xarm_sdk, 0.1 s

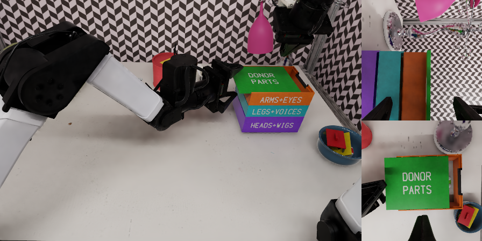R 364 -280 238, 41 -1 -91, 0 -100 1, 0. L 408 -197 131, 53 -85 -3, 2 -3 100, 74. Camera -157 -24 480, 76 -5 -65, -4 -100 3
right.set_servo_cartesian([364.3, -279.8, 238.5, 179.6, -24.0, 0.1])
right.set_gripper_position(0)
left.set_servo_cartesian([407.6, -196.6, 131.2, 91.9, 0.0, 32.1])
left.set_gripper_position(671)

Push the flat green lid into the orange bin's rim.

right.set_servo_cartesian([364.1, -279.9, 238.6, 179.6, -24.0, 0.0])
left.set_servo_cartesian([397.0, -178.7, 142.0, 90.8, -0.2, 32.1])
left.set_gripper_position(674)
